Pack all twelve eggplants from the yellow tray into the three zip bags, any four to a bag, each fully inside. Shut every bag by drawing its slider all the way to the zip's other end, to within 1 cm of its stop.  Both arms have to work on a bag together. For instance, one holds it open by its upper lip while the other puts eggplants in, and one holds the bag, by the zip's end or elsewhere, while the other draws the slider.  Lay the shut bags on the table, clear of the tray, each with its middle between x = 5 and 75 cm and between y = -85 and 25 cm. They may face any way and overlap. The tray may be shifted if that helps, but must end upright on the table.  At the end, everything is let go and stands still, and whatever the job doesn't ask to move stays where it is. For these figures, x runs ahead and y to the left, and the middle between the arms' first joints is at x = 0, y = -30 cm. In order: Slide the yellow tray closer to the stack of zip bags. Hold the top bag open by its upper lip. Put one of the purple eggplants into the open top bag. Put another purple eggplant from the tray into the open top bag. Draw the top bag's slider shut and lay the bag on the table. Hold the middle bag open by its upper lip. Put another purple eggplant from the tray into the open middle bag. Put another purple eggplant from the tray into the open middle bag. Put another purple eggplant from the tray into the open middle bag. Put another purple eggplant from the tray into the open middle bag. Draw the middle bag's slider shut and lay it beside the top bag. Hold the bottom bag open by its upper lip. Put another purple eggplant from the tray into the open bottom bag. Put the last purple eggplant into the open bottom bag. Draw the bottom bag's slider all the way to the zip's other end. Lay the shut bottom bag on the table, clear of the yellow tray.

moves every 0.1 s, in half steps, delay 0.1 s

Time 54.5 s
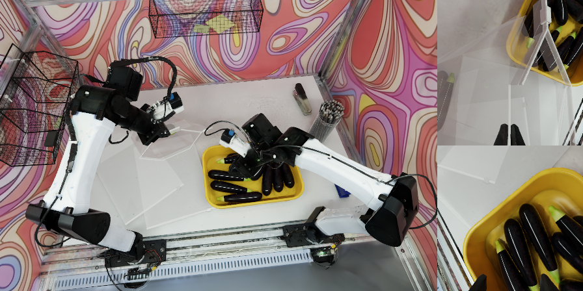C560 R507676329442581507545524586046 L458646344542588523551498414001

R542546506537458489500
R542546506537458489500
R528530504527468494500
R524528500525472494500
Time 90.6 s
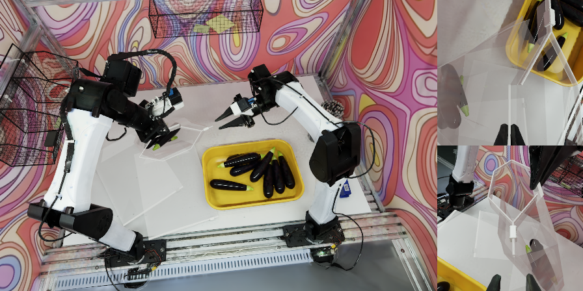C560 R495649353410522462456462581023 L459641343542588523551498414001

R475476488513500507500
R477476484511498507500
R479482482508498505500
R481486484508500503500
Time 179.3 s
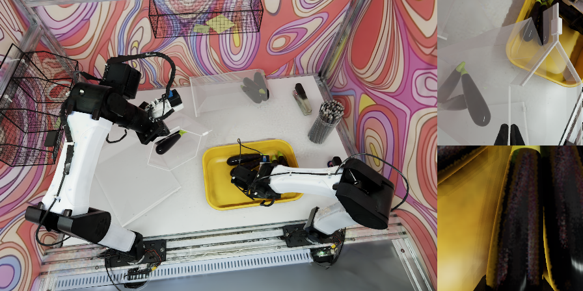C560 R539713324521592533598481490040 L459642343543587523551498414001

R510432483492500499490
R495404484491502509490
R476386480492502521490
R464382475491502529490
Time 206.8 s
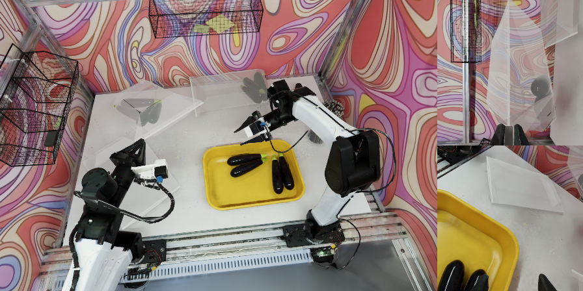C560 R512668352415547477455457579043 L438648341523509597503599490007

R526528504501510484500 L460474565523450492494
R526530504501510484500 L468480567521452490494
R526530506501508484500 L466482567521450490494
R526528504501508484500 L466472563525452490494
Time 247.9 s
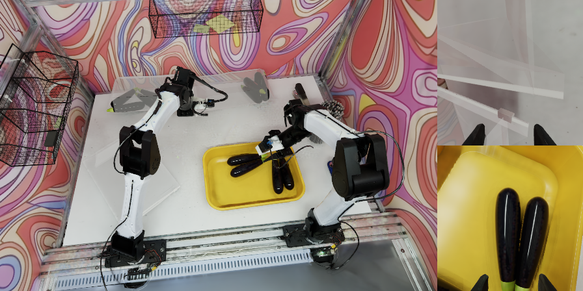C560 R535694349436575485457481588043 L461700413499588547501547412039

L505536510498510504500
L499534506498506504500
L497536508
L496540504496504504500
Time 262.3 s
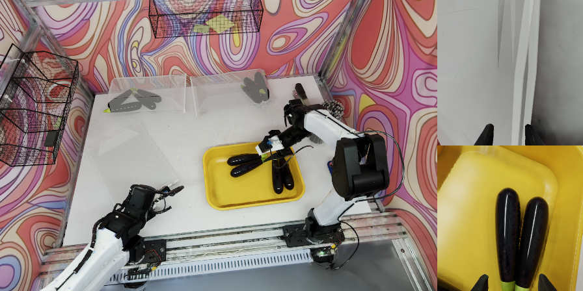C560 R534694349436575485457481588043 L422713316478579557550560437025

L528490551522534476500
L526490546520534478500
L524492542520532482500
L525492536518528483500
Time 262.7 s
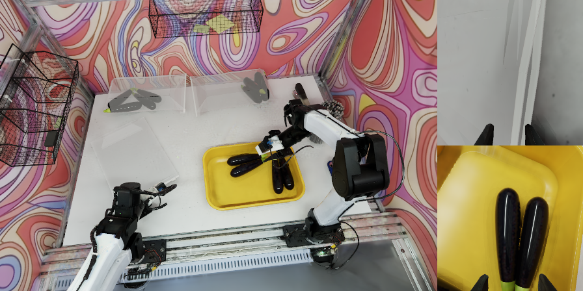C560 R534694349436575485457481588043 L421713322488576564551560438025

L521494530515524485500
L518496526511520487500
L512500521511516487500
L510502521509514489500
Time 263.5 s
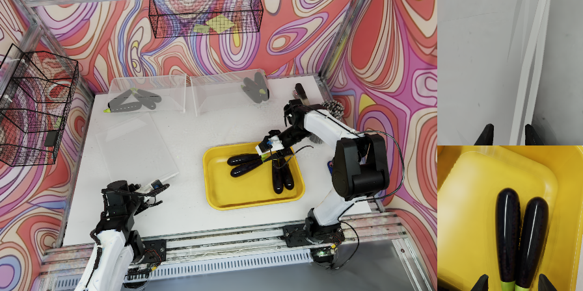C560 R534694349436575485457481588043 L419713327497572570550561439025

L516502503503510492500
L516502503503510494500
L514502501503508494500
L510502501500504496500
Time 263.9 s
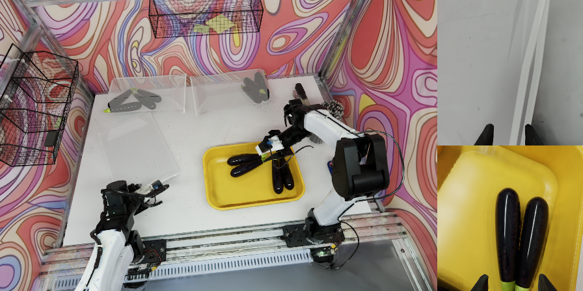C560 R534694349436575485457481588043 L420713327500571571550561439025

L506502499
hold
hold
hold
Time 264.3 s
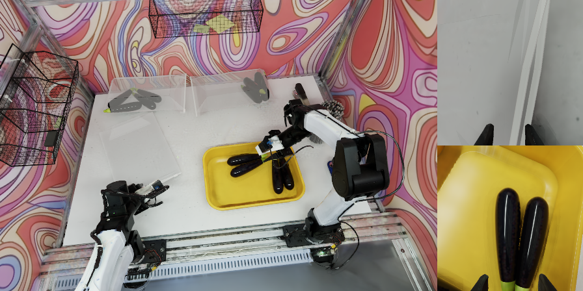C560 R534694349436575485457481588043 L421713327502570571550561438025

hold
L506498505502508500500
L509496509504514500500
L511496509504516500500
L511494511506518501500
L513492511508520503500
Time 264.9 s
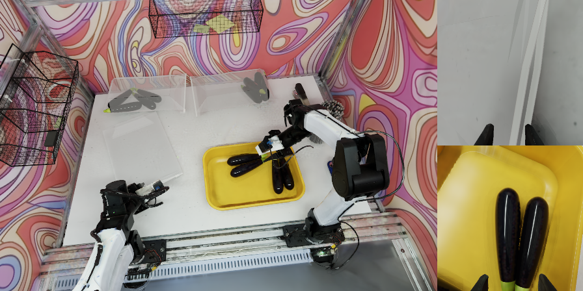C560 R534694349436575485457481588043 L423713328506570571547561436025

L513490513508520503500
L513494515506524503500
L511496517506524501500
L507496515504520502500
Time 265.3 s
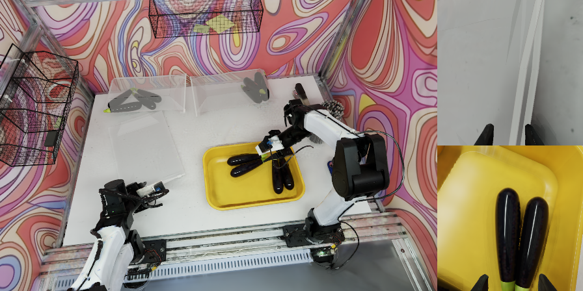C560 R534694349436575485457481588043 L425713329513568572542562433025

L505494508504514502500
L502494504502508504500
L500496502
L498496502
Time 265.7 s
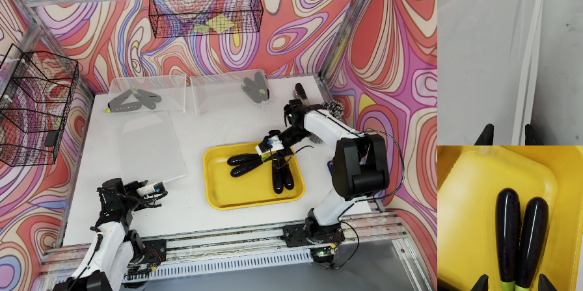C560 R534694349436575485457481588043 L426713330518567572538563432025

L498496502
L498496502
L498496502
L498496504
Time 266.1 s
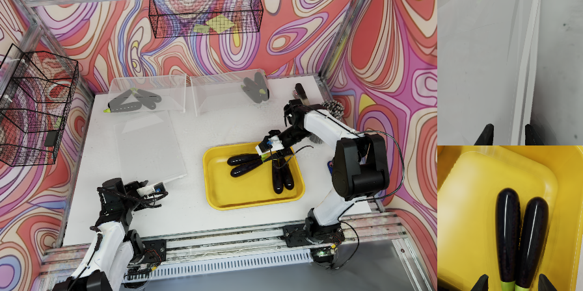C560 R534694349436575485457481588043 L426713330518568571536563431025

L498496504
L498496504
L498496504
L498496504
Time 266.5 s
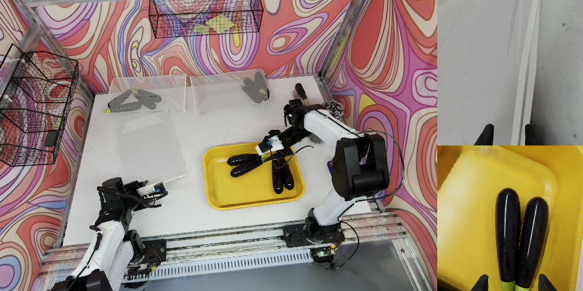C560 R534694349436575485457481588043 L426713330518568571536562431025

L498496504
L498496504
L498496504
L498496504
L498496504
L498496504
L498496504
L498496504
L498496502
L498496502
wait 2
L502492498
L507488493502502500500
L514486499508512503500
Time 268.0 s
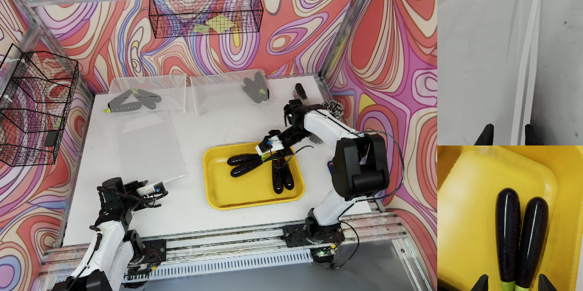C560 R534694349436575485457481588043 L425713330517568571536562431025

L521484508514520503500
L521488512514520503500
L527490512516524503500
L529492513516526503500
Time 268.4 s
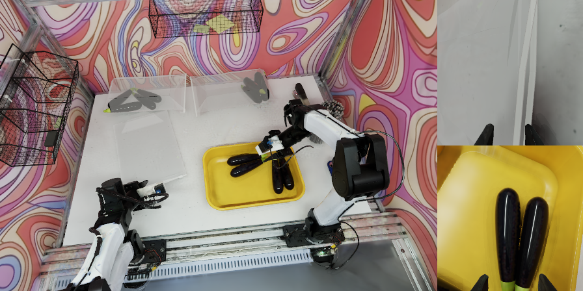C560 R534694349436575485457481588043 L426711330519567572532565431025

L527494510514524501500
L519502510510516499500
L513504511508512499500
L509508513506508497500
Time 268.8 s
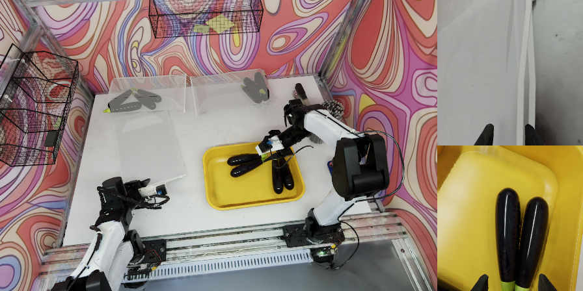C560 R534694349436575485457481588043 L428712331523565572526567431025

L507508515504506496500
L507500513506506497500
L507500507506506499500
L508500501504504498500
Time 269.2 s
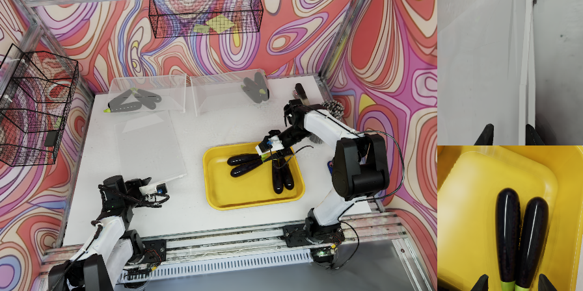C560 R534694349436575485457481588043 L428713333524565572526567431025

L508502499
L506502499
L506504499
L506502499
L506502497
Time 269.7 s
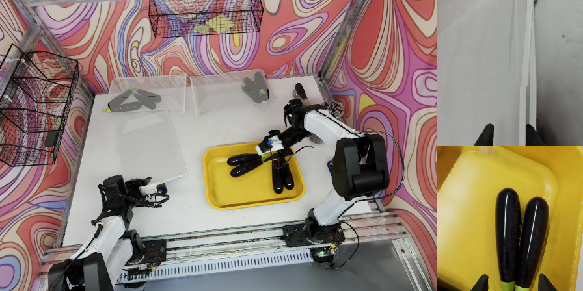C560 R534694349436575485457481588043 L428713334524564573525568431025

L506502497
L504504496
L504504496
L502504496
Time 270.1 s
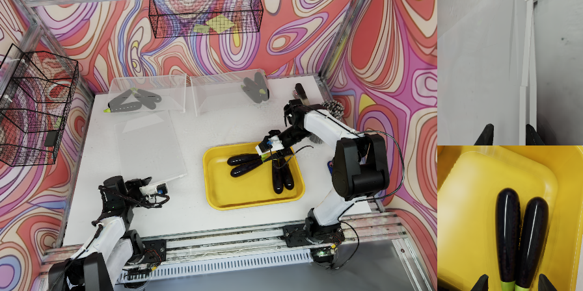C560 R534694349436575485457481588043 L429713334525563573525569432025

hold
L500504496
L500504498
L500504498
L500502498
hold
R498506502502500500500 L498502498498500500475
R496514504504502498500 L500504498496500500475
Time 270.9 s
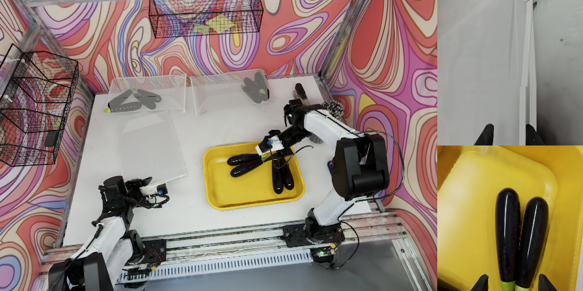C560 R534694349436575485457481588043 L429713333526564573525568432017

R494520503 L500498500500500500491
R492524499 L500492504
R490524497502502496500 L497492506
R488526497 L497494506
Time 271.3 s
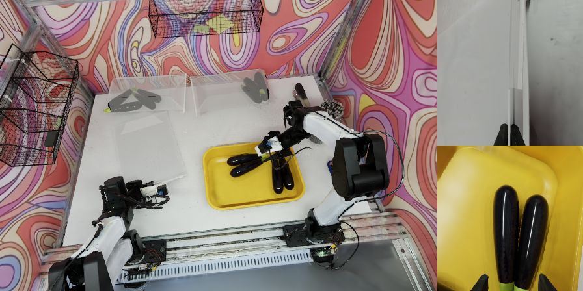C560 R534696350436575486458480588043 L429714332526565572525567430001

R488528497503502494500 L497486490488494499499
R488530497503502494500 L494476473474488498499
R488532497503502492500 L488448475468476501499
R488532497503502494500 L484436477461466505499
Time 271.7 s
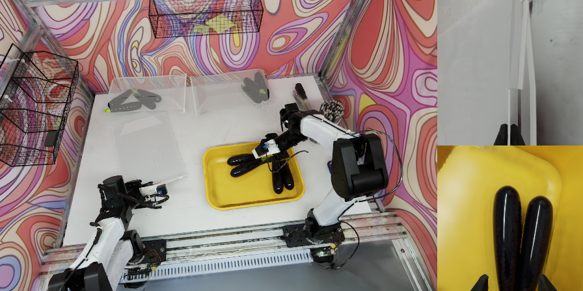C560 R532699349436576487457480588043 L429710332525567570527565428001

R488532497503504494500 L490438473455458504499
R488534497503504494500 L493442469451454504499
R490532497503502494500 L499444464450454500499
R490528499503502494500 L501442464452454498499
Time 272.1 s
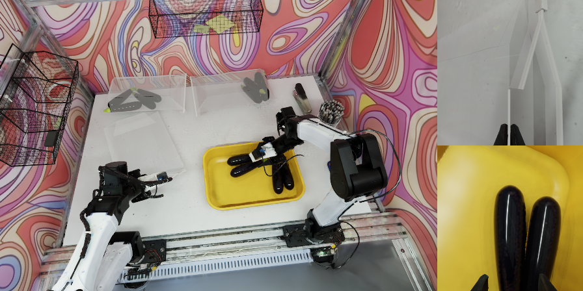C560 R530702348437577487458480588043 L431696331516577561534554423001

R494524499 L497456468462460499499
R494524497 L505452470466468495499
R494526497 L512448473467472491499
R494526495 L522434482471478489499
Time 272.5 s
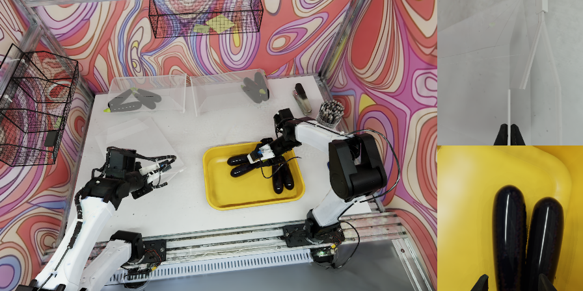C560 R529704348437577488458479588043 L434688328511588547545538419001

R494526495 L533428491475484484499
R494526495 L537430491475488482499
R492526495 L543430492476490478499
R494522497 L533448491481494482499
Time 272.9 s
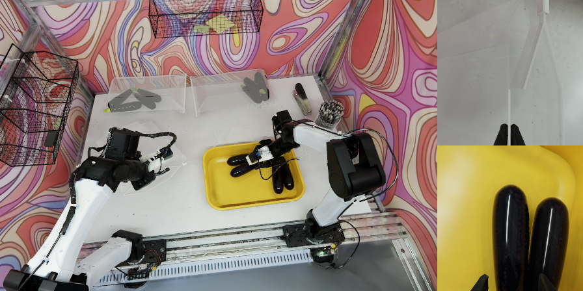C560 R528706347437577488458479588043 L440676329515591538552525419001

R494522497 L536450499484498479499
R494522497 L541450508484502477499
R494526495 L552436523484504473499
R497524494 L543448518490502477499
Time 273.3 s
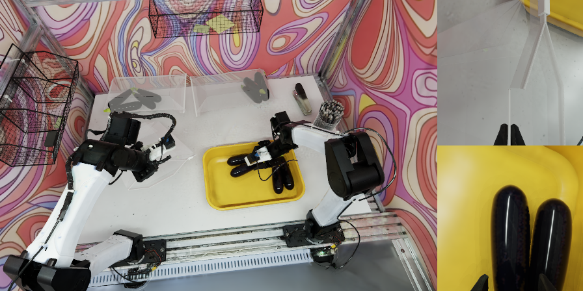C560 R527708347437577488458479588043 L446668331525592531554514417001

R497524494 L538454523490504477499
R495522493 L534462527488504479499
R495524493 L535460539488506479499
R496522496 L527468533491504483499
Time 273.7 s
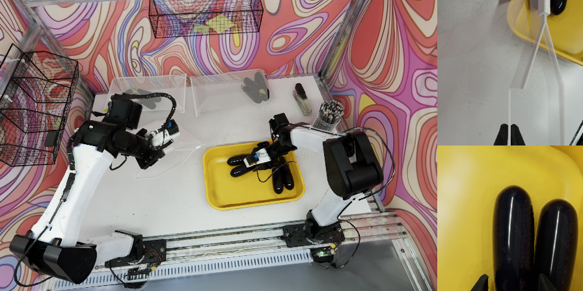C560 R526709346437577488458479588043 L452661336535590526553504415001

R496524496 L519466518495502488499
R497524494 L511464507497502492499
R497522494 L507462507
R498520498 L505468507
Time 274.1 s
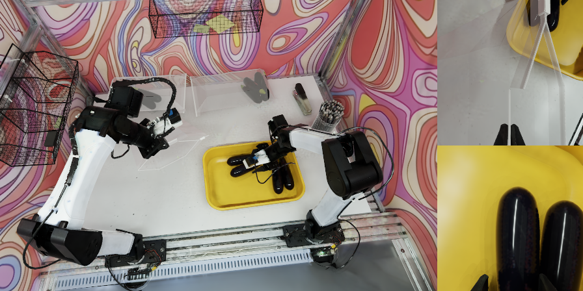C560 R526711345437577487458480588043 L455656340541588524552500414001

R498518498 L504476504
R498520498 L504480504498500498499
R498520496498500496500 L504480504
R500520498 L504480504
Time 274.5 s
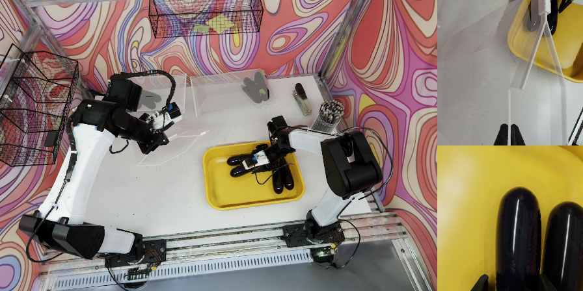C560 R525711345437577487458480589043 L456652341541588524552499414001

R498518498 L504482504
R498516500 L504486502
R498512500 L504492500
R498512500 L504494500
